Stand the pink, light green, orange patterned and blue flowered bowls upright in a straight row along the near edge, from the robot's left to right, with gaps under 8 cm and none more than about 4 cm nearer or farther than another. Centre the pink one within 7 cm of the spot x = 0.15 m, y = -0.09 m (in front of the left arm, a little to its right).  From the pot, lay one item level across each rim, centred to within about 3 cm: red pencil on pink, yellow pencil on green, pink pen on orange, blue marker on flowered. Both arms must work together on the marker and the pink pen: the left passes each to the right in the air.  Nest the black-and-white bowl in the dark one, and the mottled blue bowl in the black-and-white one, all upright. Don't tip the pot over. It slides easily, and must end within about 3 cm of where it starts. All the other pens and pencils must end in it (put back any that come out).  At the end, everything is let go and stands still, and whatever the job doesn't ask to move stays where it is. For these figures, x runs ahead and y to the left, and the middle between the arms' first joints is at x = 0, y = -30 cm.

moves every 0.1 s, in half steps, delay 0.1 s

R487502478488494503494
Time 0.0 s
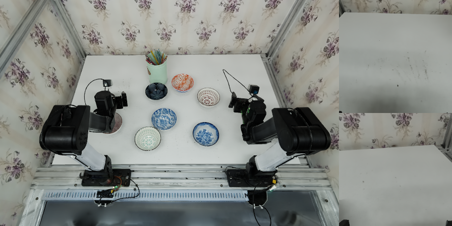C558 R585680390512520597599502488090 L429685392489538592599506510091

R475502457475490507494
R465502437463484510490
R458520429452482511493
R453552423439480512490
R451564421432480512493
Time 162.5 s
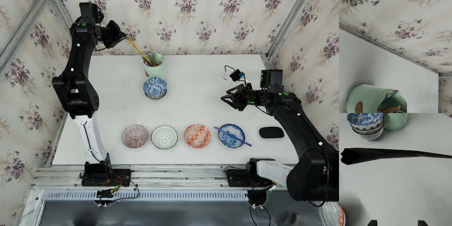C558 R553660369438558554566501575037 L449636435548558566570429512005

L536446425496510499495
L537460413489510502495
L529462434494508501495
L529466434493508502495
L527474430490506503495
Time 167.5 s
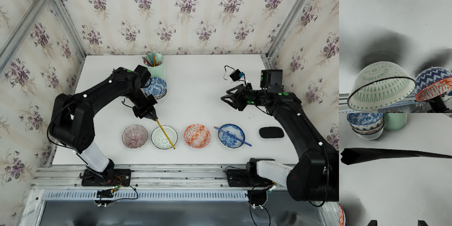C558 R553660369438558554566501575037 L484675350544588481583468546005

L502492507
L502492507
L501494506
hold
hold
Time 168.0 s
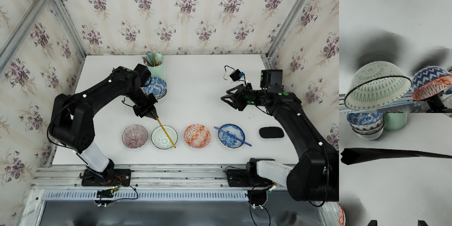C558 R553660369438558554566501575037 L485674351545587482582467546005

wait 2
L500520497
L500536497
L500540497
L498546493
L498544496
L496544495
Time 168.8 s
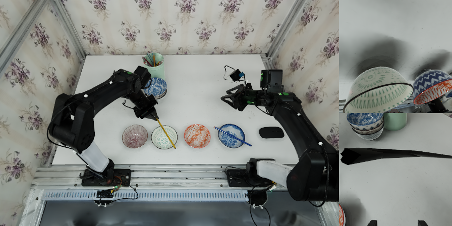C558 R553660369438558554566501575037 L485677351546587484582465545005

L496540495
L498540493495500504495
L496542492493500502495
L496546492492500504495
L494540491492500504495
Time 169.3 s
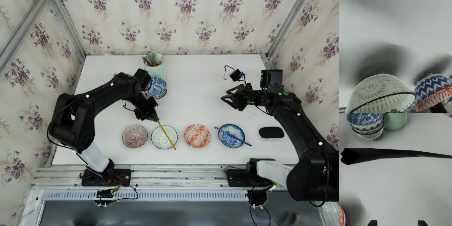C558 R553660369438558554566501575037 L485680351547587485582464545005

L497538490492500504495
L496536489492500504495
L496534489491500506495
L494534488491500506495
L494532488491500506518
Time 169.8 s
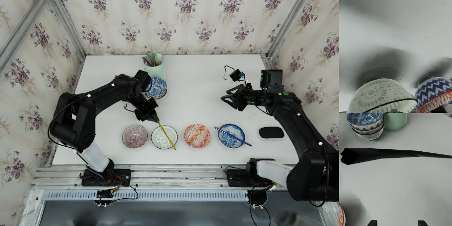C558 R553660369438558554566501575037 L485682352547587485582464545005

L494530488491500506518
L492530487491500506515
L494530485491500506500
L494524488492500504500
L498514493
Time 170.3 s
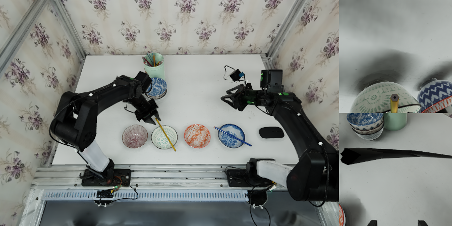C558 R553660369438558554566501575037 L485685351546587483582466545022

L500504497
hold
hold
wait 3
L489476504
L477454508
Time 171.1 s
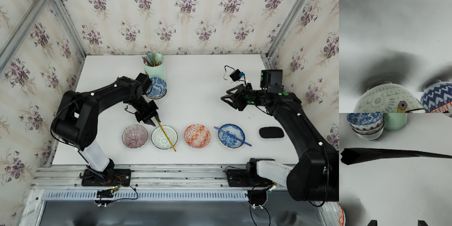C558 R553660369438558554566501575037 L485686350545587482582467546022

L471418519504502501500
L471386529510504500500
L473394550522514504500
L473418560532522511500
L470448567536528515500
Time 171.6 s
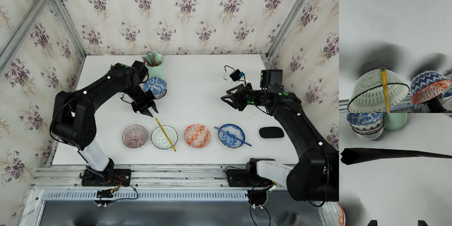C558 R553660369438558554566501575037 L482672356545588486583464542022

L470470577539532519500
L468480586540532520500
L471476593545532521500
L471472596547534520500
L473468600549534519500
